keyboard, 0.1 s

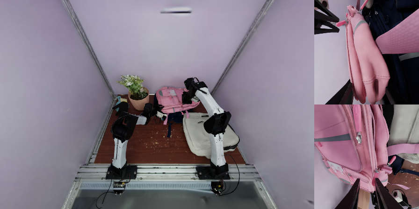R 224 613 544, -12 95 30, -5 30 -95, 30. L 46 687 534, 75 26 61, -20 97 -17, 44. Camera 790, -1 77 64, 100 1 0

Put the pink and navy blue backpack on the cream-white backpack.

R> r3 s1 k1 z19 L> x22
